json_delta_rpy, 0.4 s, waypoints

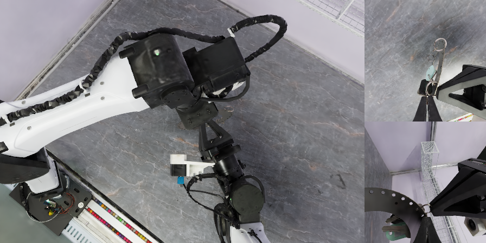R 332 64 196, 48 85 20, -1 -22 98, 2. L 340 90 224, 24 -9 -97, -47 -88 -4, 1. Camera 169 7 769, 22 16 -96, 58 -81 0

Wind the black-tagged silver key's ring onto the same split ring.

{"right": {"position": {"x": -2.0, "y": 3.7, "z": -26.8}, "rotation": {"roll": -3.9, "pitch": 4.1, "yaw": 0.9}, "grip": 0.00}, "left": {"position": {"x": 1.6, "y": -7.6, "z": 14.9}, "rotation": {"roll": -2.5, "pitch": -1.9, "yaw": -0.9}, "grip": 0.00}}
